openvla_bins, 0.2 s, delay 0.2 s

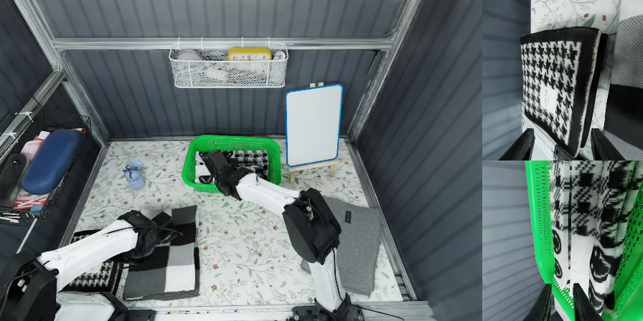R -40 24 941, 2 -23 97, 2 97 23, 20. L -374 283 794, -67 35 65, 74 33 58, 53. Camera 895, -1 -64 -77

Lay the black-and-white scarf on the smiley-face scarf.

128 128 128 128 128 128 53 128 128 128 128 128 128 149
